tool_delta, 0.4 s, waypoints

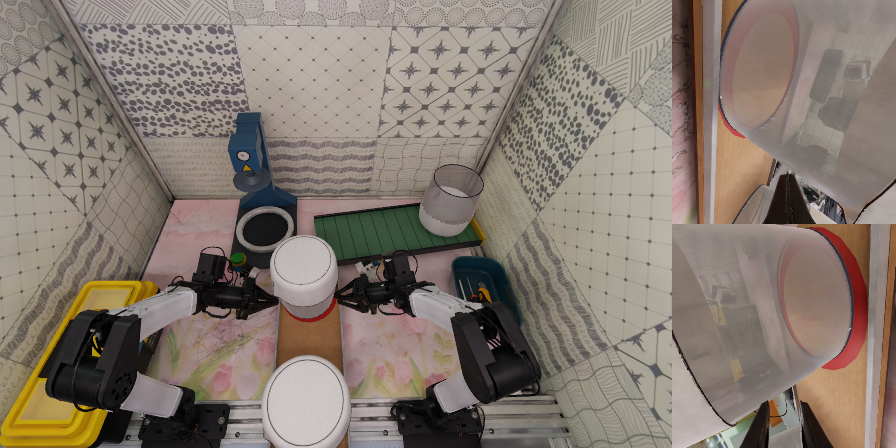R 21 777 375, -90 42 7, 40 90 -17, 24. L -161 783 366, 90 43 10, 40 -88 26, 1. Camera 889, 1 77 63, 100 -1 0

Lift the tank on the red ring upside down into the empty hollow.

R517466460541509487531 L528543460461526490502
